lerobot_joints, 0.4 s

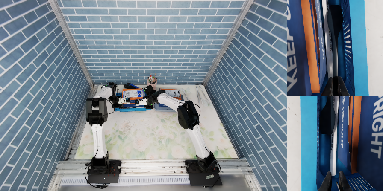R joints 36 137 114 -41 -8 -62, 450 45 55, 28 36 -89, 94 8 33, 13. L joints 0 129 102 -60 22 92, 443 240 47, 4 -37 -93, -100 4 -6, 6. Camera -131 69 876, 64 -1 -76, -1 -100 1
{"right_j1.pos": 36.1, "right_j2.pos": 136.6, "right_j3.pos": 114.3, "right_j4.pos": -40.8, "right_j5.pos": -8.1, "right_j6.pos": -61.6, "right_grip.pos": 15, "left_j1.pos": 0.0, "left_j2.pos": 128.8, "left_j3.pos": 102.1, "left_j4.pos": -59.8, "left_j5.pos": 21.5, "left_j6.pos": 91.8, "left_grip.pos": 7}

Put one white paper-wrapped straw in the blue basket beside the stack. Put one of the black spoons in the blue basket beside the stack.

{"right_j1.pos": 36.0, "right_j2.pos": 135.5, "right_j3.pos": 115.3, "right_j4.pos": -42.8, "right_j5.pos": -8.5, "right_j6.pos": -61.5, "right_grip.pos": 14, "left_j1.pos": 0.2, "left_j2.pos": 128.6, "left_j3.pos": 101.6, "left_j4.pos": -59.4, "left_j5.pos": 21.5, "left_j6.pos": 91.3, "left_grip.pos": 21}
